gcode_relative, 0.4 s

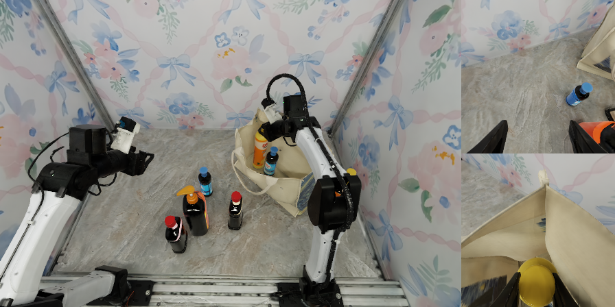R 529 -177 233, 61 44 -66, 57 -82 -2, 31. L 323 226 326, 75 -29 -59, -37 -93 -2, 65. Camera -112 -52 856, 64 1 -77, 1 -100 0

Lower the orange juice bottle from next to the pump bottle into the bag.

T1 G91 G1 X2.7 Y0.0 Z-4.9 A-0.1 B-0.7 C-0.2 S0.0
T2 G91 G1 X0.0 Y0.0 Z0.0 A0.0 B0.0 C0.0 S64.6
